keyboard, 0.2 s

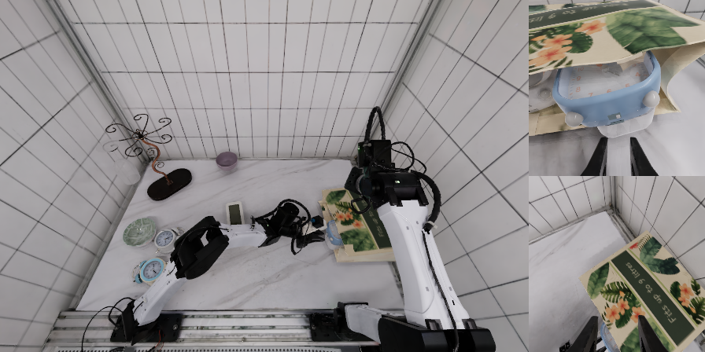R 302 485 383, 35 72 60, 87 0 -50, 36. L 213 737 327, 93 35 -6, -7 2 -100, 18. Camera 800, 0 76 65, 100 0 0

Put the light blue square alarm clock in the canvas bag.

L> d13 f1 s2 e1 l1 x1
